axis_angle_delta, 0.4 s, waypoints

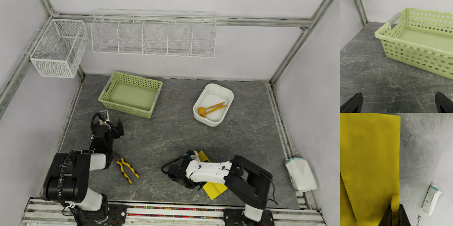R 194 -163 41, 47 -61 -64, 38 -51 77, 8. L 389 331 82, 91 18 -38, 19 -98 -2, 91. Camera -80 37 944, 53 0 -85, 3 -100 2

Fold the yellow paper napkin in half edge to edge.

right position: -0.4 1.0 0.4; rotation: -0.62 -0.78 -0.01 6.6; gripper: 0.0
left position: 0.0 0.0 0.0
